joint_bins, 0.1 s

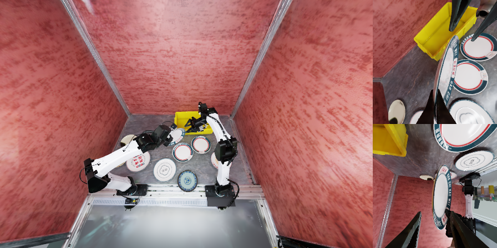R joints 15 114 115 -78 -52 99, 361 -68 262, -8 79 -61, -98 -18 -10, 45. L joints -51 81 79 -44 -25 5, 296 56 278, 71 -22 -67, -57 -74 -37, 5. Camera -129 -65 924, 63 0 -78, 1 -100 1

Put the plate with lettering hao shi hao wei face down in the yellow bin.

129 127 124 133 128 130 125 128 128 128 128 128 128 0
